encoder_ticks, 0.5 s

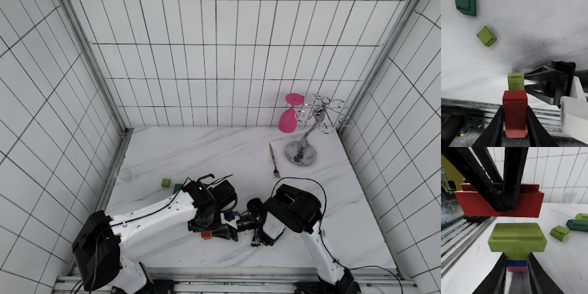R joints 44 134 40 83 -55 -8, 196 85 40, -19 98 -10, 98 19 -1, 31. L joints -52 87 66 -67 -8 -60, 181 105 124, 13 3 -99, 13 -99 -2, 31. Camera -119 47 893, 64 1 -76, 1 -100 0
2543,3569,2503,2994,1418,1962,31,1451,3033,2803,1285,1962,1364,31

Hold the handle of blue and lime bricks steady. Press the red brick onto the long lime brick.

2543,3569,2503,2994,1418,1962,0,1437,3023,2765,1326,1945,1337,0
